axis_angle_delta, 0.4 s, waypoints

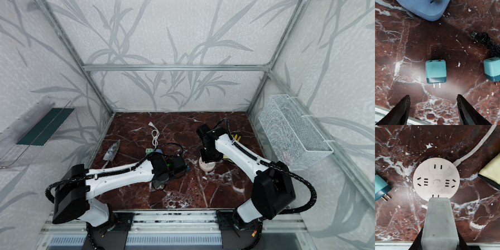R 260 -183 126, 7 -7 -100, 14 -99 8, 30. L 180 62 92, 23 13 -97, 44 -90 -1, 61. Camera -48 -58 797, 64 0 -77, 0 -100 0

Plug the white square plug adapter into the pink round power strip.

right position: -1.5 -0.1 -1.1; rotation: 0.50 0.60 -0.62 7.8; gripper: 0.0
left position: 0.1 -0.1 -0.2; rotation: 0.43 -0.66 0.62 3.4; gripper: 6.1
